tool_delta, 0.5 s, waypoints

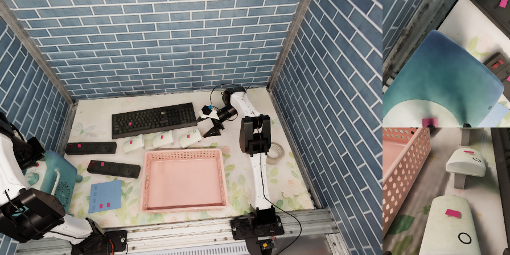R 43 805 551, -82 50 -28, -31 1 95, 87. L -548 665 319, -13 98 15, 74 -1 68, 23. Camera 904, -1 82 57, 100 1 0

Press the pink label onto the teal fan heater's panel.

R500500500500500500501 L498501500500499500516
